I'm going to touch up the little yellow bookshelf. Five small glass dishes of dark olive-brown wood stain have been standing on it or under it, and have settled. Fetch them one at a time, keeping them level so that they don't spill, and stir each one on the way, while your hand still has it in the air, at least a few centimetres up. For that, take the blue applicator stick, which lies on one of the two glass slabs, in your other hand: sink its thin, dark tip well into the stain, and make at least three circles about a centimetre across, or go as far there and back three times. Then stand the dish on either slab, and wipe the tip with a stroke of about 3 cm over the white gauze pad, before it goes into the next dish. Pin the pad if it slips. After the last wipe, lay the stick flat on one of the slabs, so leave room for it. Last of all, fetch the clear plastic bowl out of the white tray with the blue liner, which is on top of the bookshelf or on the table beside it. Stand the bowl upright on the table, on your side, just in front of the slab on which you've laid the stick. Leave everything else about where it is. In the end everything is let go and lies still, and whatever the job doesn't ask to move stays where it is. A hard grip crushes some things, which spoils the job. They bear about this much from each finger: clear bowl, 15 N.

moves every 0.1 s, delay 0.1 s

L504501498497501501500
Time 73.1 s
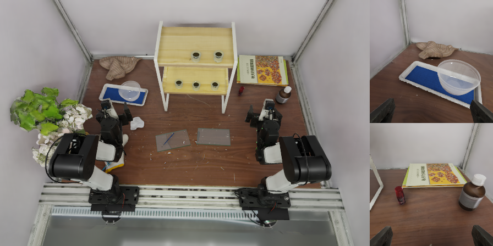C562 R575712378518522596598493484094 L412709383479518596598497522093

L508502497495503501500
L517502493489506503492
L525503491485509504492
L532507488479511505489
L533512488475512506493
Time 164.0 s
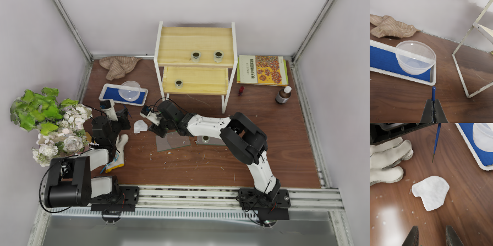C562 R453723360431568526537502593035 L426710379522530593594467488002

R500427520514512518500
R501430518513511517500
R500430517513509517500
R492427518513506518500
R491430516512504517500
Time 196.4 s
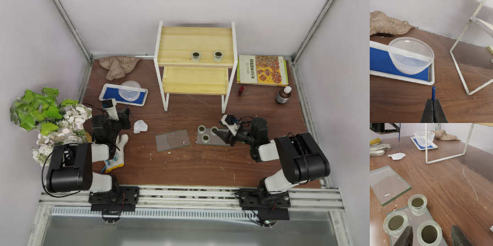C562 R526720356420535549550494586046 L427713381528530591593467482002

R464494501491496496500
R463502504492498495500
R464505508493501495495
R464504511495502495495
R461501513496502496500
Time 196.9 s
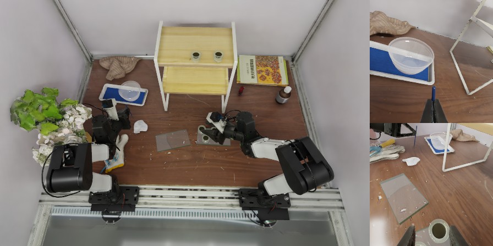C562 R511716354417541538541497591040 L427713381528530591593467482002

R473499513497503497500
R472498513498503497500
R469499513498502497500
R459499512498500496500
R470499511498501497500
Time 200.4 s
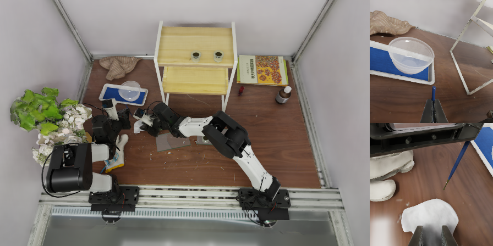C562 R441734365421557522525499597023 L427713381528530591593467482002

R495507507
R492506510 L501501499
R490506512 L503503499
R490506512 L507506499
R492506512 L511509498
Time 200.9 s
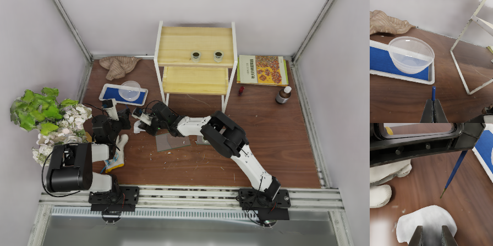C562 R438735367420556522525498597023 L427715381528531591593466483002

R495506510 L513509498
R497506508 L512505499503500500498
R499506506 L508500501505500500498
R500505506 L506497502505500500498
R501506506 L506497502505500500498
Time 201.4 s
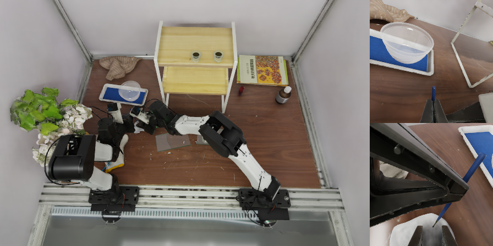C562 R436735369420556522525498597023 L430720380528534590593466484002

R500505506 L506497501505500500498
R500505506 L505499500504500500498
R501505504 L504500501504500500498
R502505502 L504499501504500500498
R502504501 L504499500
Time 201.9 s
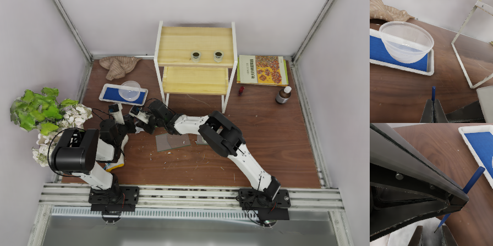C562 R436735369420556522525498597023 L431721380528532591593466484002

R502504501 L504499499
R502504501 L504499499
R502504501 L504499499
R502504501 L504499499
R502504501 L504499499
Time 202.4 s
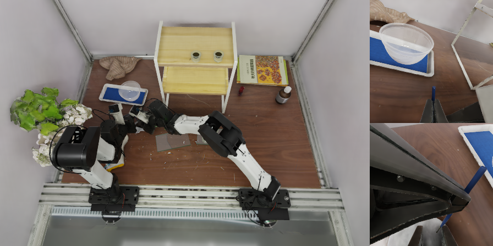C562 R435735369420556522526499597023 L431721380527531591593467484002

R502504500 L504499499
R502503500 L503499499
R502503500 L502499499
R502503500
R502503500
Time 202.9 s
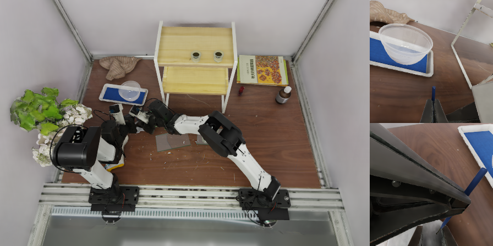C562 R436735369420556522526499597023 L431721380527530592593467484002

R502503500
R502503500
R502503500
R502503500
R502503500
R502503500
R501503500
R501503500
R501503499
R501503500
R501503499
R501502499
R501502499
R501502499
R501502499
R501502499 L499498500
R501502499 L499496501
R501501499 L496491501
R501500500 L494488502
R500492500501500501500 L492486503
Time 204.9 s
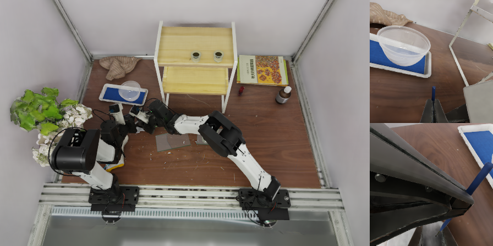C562 R436735370420556522526499597023 L432719380528529592593467482002

R498485501502500502500 L489487504
R499477500503501503500 L491491505
R500470499503501504500 L494495505
R504467495502502503500 L497499503497502501498
R507465491501504501500 L498499503
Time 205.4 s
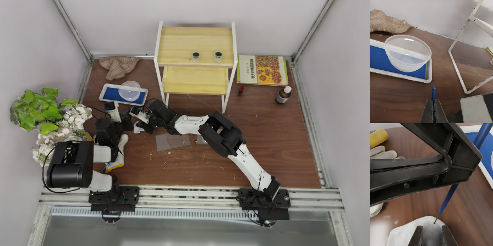C562 R436735369420556522526499597023 L429715380528529592592466483002

R507466489501504501500 L501497501500502501498
R506467488501505501500 L504495499501503502498
R502472491501504503500 L507496496502504502498
R498477491502502503500 L510497492501506502498
R494483492503501504500 L512504491500505502498
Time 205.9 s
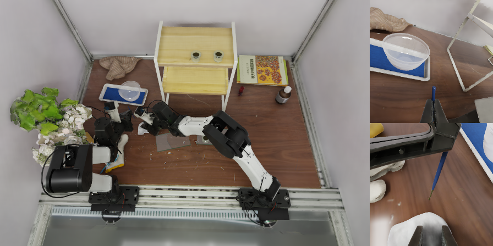C562 R442735367424560525532500595023 L430714379530530591592465481002

R493489493503500504500 L514508492500504501498
R493488493503499504500 L511508496500503501498
R493493493502499503500 L508507499
R493496493502499503500 L506505501
R493497493 L505504502
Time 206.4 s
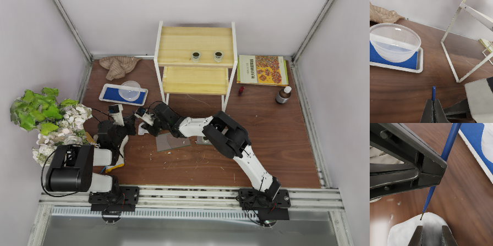C562 R442735367423559527533500594023 L435717376535531588591465476002

R493499493 L502505502502498501498
R493501493 L501506502
R493501493 L501506502
R493501493 L500506502
R493502493 L499506502
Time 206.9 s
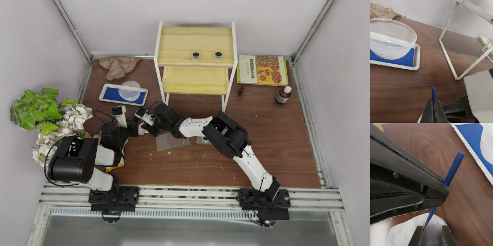C562 R442735367423557527533499594023 L437720375536531588591466475002

R493502492 L499505502
R494501492 L499504502
R495502492 L499501502
R496502492 L498501502
R497502493 L498501502
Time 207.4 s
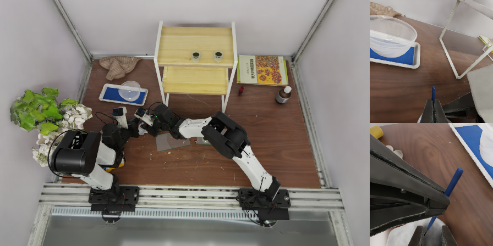C562 R441735367422556529534498594023 L437721375535530588591466475002

R497502494 L498501502
R498502494 L498502502
R499502495 L499501502
R499502495
R499502495
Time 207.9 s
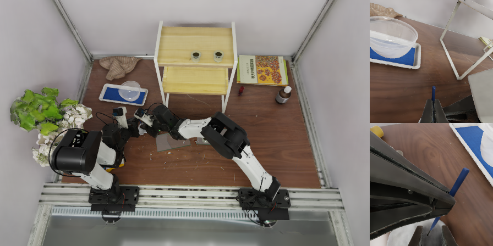C562 R441735367422556529534498594023 L437721376534530589591466476002

R499501496
R500501496
R500502497
R500502497
R500501498
R500501498 L499498500
R500501498 L499496500
R500501498 L495491502
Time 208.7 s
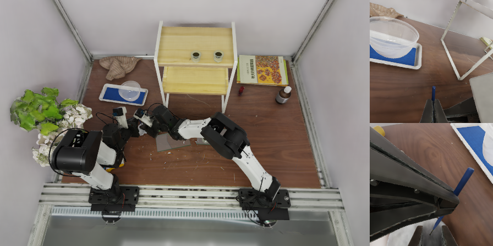C562 R441735366422556529533498594023 L436721376534530589591467477002

L490487503
R499502500 L482484507500498500498
R499504502 L477486510
R498506504 L474490510499499501498
R496508506 L474492510499500501498
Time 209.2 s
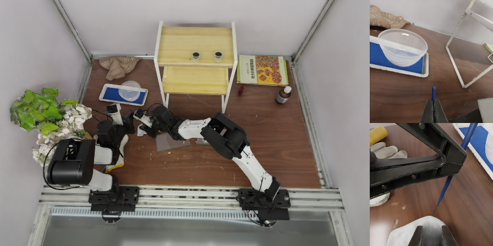C562 R440735366422556527532499595023 L430716378529529591592466481002

R494509508 L476491509499500501498
R494510511 L478489509
R495510514501503498500 L484489507501502501498
R496509517501504497500 L489490505
R496509519501504497500 L496493502501503501498
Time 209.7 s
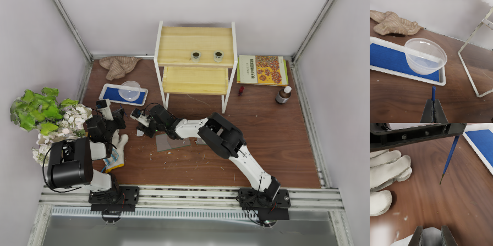C562 R436736366420554524529500596023 L420715382525531592593466486002

R497508520501505497500 L499493502502503501498
R498509522501505497500 L500493502502503501498
R499509523501505497500 L500492502502502501498
R499508524502505497500 L500492502502502501498
R500507524502506497500 L499492502502502501498
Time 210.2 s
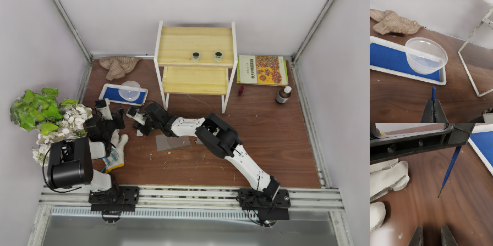C562 R430736369419554523528501596023 L419715382526532591593465486002

R503507522502506497500 L499492502503502501498
R505506521502506497500 L499493501
R506505521502506497500 L500496500
R507502521502506497500 L501497500
R508500520502506497500
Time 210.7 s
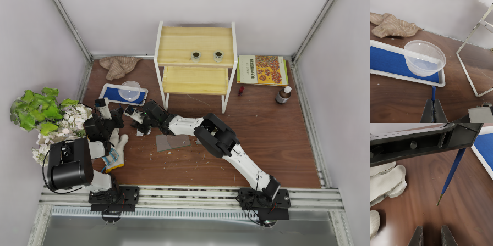C562 R429736370420555522527501596023 L419713383528530591593466483002

R508499520502506498500
R508498520502506498500
R508498520503507499500
R508498520503506499500
R508498520503506499500
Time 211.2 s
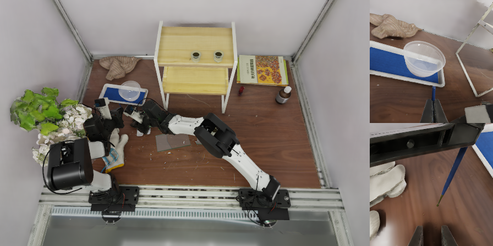C562 R429736370420557522527501596023 L419713383528530591593466483002

R508498520503506499500
R508498520503506499500
R508498520503506499500
R508498520503506499500
R508497520503507499500
R508497520503507500500
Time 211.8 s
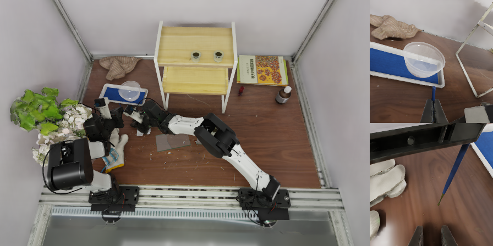C562 R429736370420557522527501596023 L419713383528530591593467483002

R508497520503506500500
R506493521505506501500 L498501500
R504489523506507503500 L497501500
R500477526509507508500 L494501501
R496464529512507512500 L491501501
R493449531514507516500 L492501501
R491435532516507519500 L494502501
R492435532516507518500 L498503501
R492432532516507519500 L498503501
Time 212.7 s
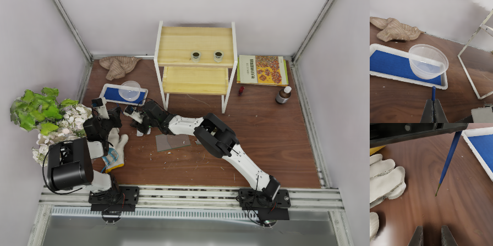C562 R428736370419554523527500596023 L416712383526529592593467484002

R493435531515507517500 L499503501
R493422531516507519500 L499503501
R494423530515507518500 L499503501
R494424530515507518500 L499504501
R495425530515507518500 L500503501
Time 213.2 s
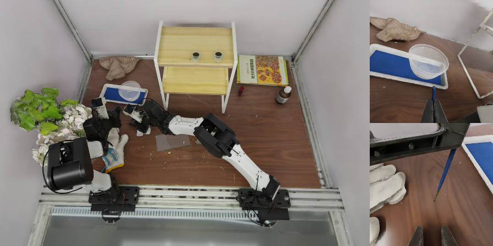C562 R427734371418552524527499596023 L416712383527529592593467483002

R495425530515507518500 L500503500
R495426530515507517500 L500502500
R495427529514507517500
R495429526514506516500
R494417523514505518500
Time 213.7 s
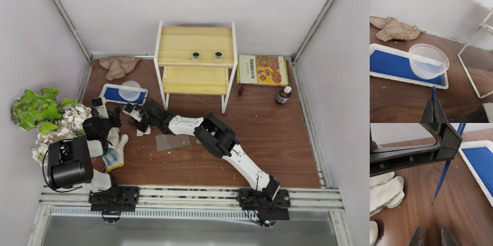C562 R427732372417549527529497596023 L416713383528529592593467483002

R495428519512503516500
R495447512509502512500
R497464505506500508500
R499473502504500505500
R511474496501500502500
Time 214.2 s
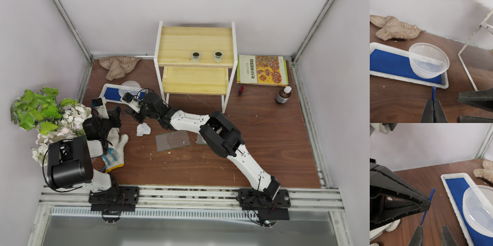C562 R426714377413537533533492594023 L416713383528530591593466483002

R523473490498501499500
R534478485496501497500
R539485484494501495500
R536495486493501495500
R537505485493501494500 L501500499
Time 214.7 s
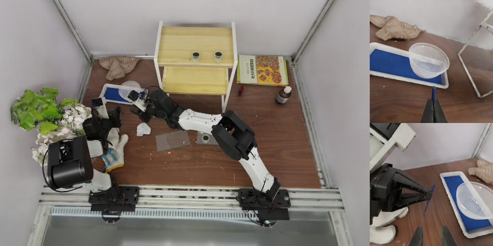C562 R438705371415542534534494594023 L416713383528530591593466483002

R537511483493501493500 L502500498
R534512482493501494500 L503500498
R534511483495501495500 L510500494499501500498
R535511483496501496500 L516500490499503500498
R533513485497501496500 L519500488498503500498
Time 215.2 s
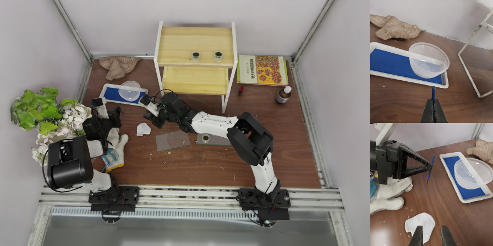C562 R451708365420551532536497593023 L417713383528530591592466482002

R533514486497501496500 L528502481497504501498
R533514485498501496500 L535506476496505501498
R525511489 L528508479495503501498
R516506493 L526510480495502500498
R508503498 L524512481494501500498
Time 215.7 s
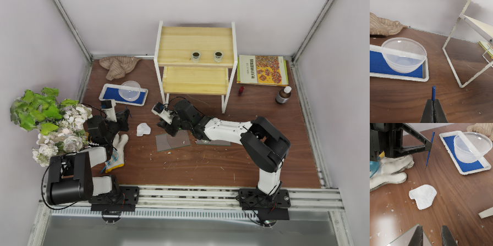C562 R465713358424557531538500593023 L428711378536530588591468474002

R506503499 L520512482495501500498
R503501500 L516514486496500500498
R499498501 L513517489496498500498
R498496502502499502500 L511516491497498499498
R498496502502499502500 L508514493498497499498
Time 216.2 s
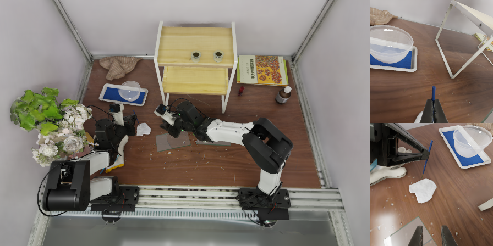C562 R467714357425559531538500592023 L437714373540535585590468471002

R498496501 L505510496501497499498
R498497501 L505508497501497500498
R498498501 L504507497502497500498
L503505498503497499498
L501505498502497499498
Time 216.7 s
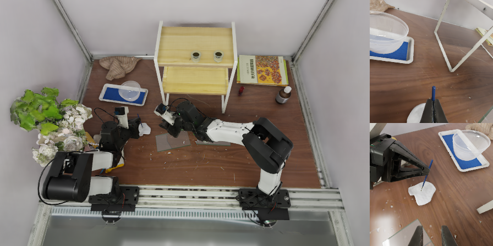C562 R467713358424557532538499592023 L440719372539537585590468472002

R500502499 L501505497502498499498
R500502498 L500502498503498499498
R500502498 L501504497
R500502499 L501504496
R500502499 L500504495
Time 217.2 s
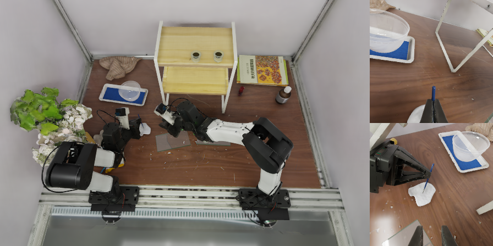C562 R467713358424557532538499593023 L440721373538535585591467473002

L500504494
L500504494
L500504494
L500504494
L500504495
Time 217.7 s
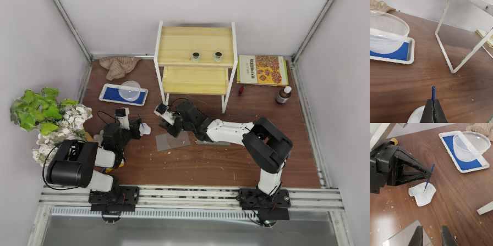C562 R467713358424557532538499593023 L440721372538534586591468473002

L500504496
L500504497
L500504498
L500503498
L501503498
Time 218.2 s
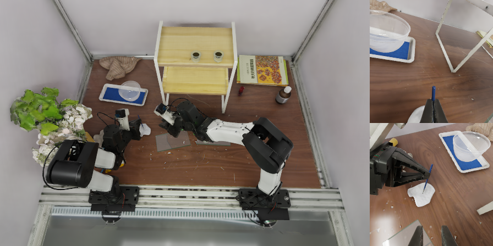C562 R467713358424557532538499593023 L440721372537533587591467474002

L500503498
L500503498
L500503499
L500503499
L500502499
L500502499
L500502499
L500502499
L500502499
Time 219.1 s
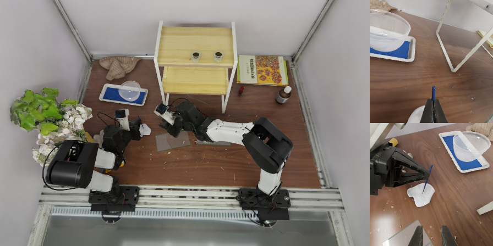C562 R467713358424557532538499593023 L440721372537534586591467474002

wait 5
L499501501
L497501502
L494501505499498500498
L492501508499497500498
L489501511499496500498
L486500515500495500498
L483500517500494501498
L482500517500493501498
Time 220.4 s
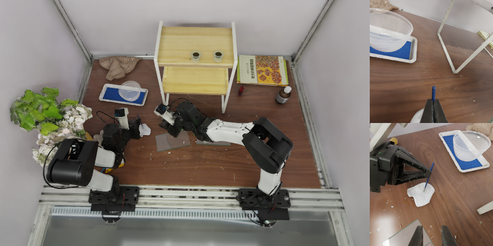C562 R467713358424557531538499593023 L438721373536534587591466475002

L482500516500493502498
L483500515500493502498
L484499514501493502498
L483499514501493502498
L482498514501493502498
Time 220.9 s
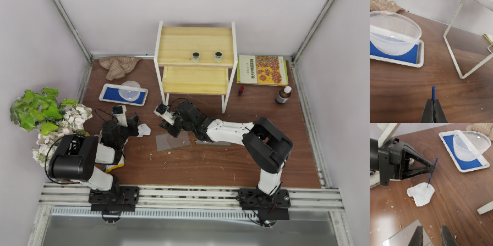C562 R467713358424557531538499593023 L436722376533535587591466479002

L482498514502492502498
L483498513502493502498
L485497512502494501498
L487496511502495501498
L490495510502496501498
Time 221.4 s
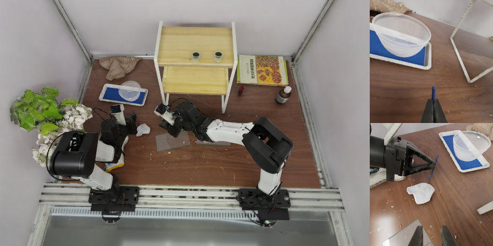C562 R467713358424557531538499593023 L433723378529536588592466484002

L491495509503496501498
L491494509503497501498
L491494509503497502498
L491494509503497502498
L493494508503497502498
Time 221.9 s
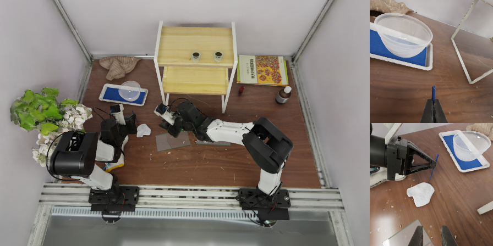C562 R467713358424557531538499593023 L432723379528536589593466485002

L496495506503498501498
L498495504
L499495503
L499495502
L500495502
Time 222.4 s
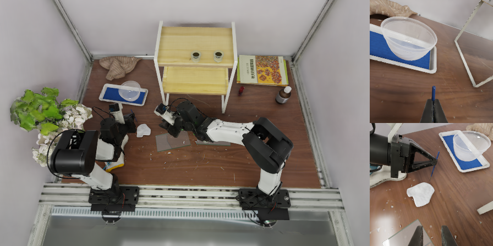C562 R467713358424557531538499593023 L430723380526536590593467487002

L501496502
L502496501
L502496501
L502496501
L502496501
L502496501
L502496501
L501497501
L501497501
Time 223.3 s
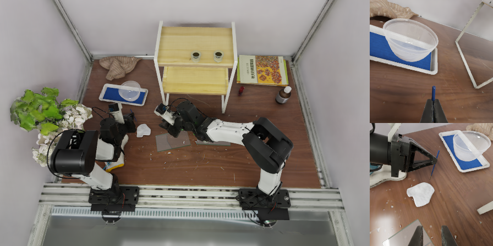C562 R467713358424557531538499593023 L430722381525536590594467487002

L501498501
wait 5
L501495500
L500490500
L502481498499501500498
L505477495
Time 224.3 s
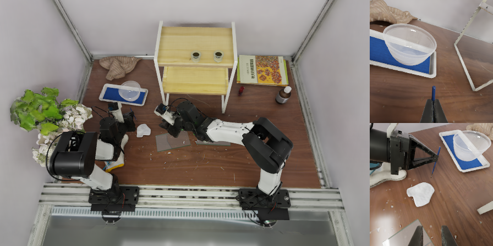C562 R467713358424557531538499593023 L430718382525532591594468486002

L513484487497505500498
L519497480494507500498
L526512474491510500498
L529518471491511501498
L522520475492509501498
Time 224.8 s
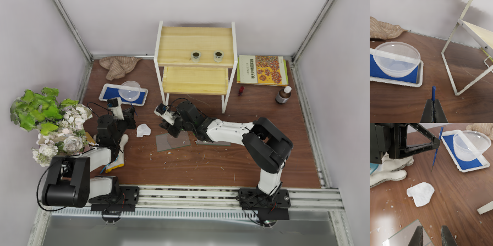C562 R467713358424557531538499593023 L436708378532529590592468477002

L517524478492507501498
L514524482494506501498
L511521484495505501498
L507521489496503501498
L504519493
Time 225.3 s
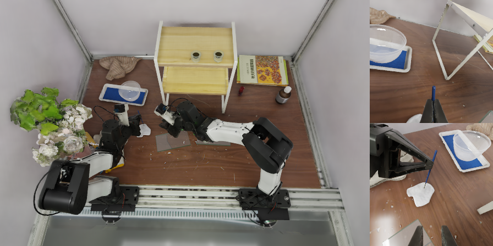C562 R467713358424557531538499593023 L441713373537533587591467474002

L503518494
L502516494
L502511495
L502510495
L502511495
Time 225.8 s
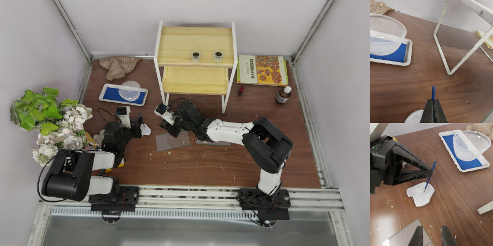C562 R467713358424557531538499593023 L441719372538535586591467474002

L501510495
L501509495
L501507494
L501506494
L501507494
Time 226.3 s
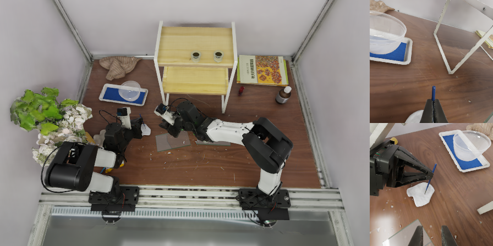C562 R467713358424557531538499593023 L442720373538534586591467473002

L501508494
L501508493
L501508493
L501507494
L501504496
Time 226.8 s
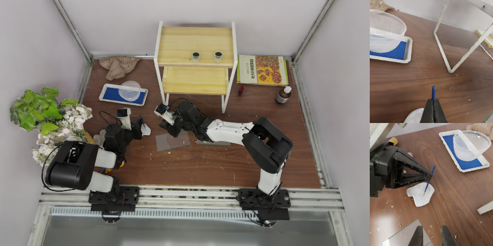C562 R467713358424557531538499593023 L442721372538534586591467473002

L501503498
L500503498
L500503499
L500503499
L500503499
L499502499
L499502499
L499502499
L499502499
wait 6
L498501500
L496501501499499500498
L492501502500497500498
L487501503500495500498
L482501504500494500498
